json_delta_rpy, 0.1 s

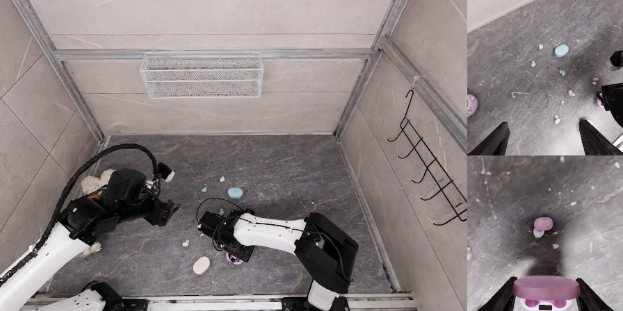R 180 -75 45, 20 -11 -97, -46 -89 1, 59. L 243 134 255, 57 -40 -72, -58 -82 0, 75. Camera -122 -53 891, 64 -1 -77, -1 -100 0

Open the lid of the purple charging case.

{"right": {"position": {"x": 0.2, "y": 0.4, "z": -0.1}, "grip": 0.60}, "left": {"grip": 0.81}}
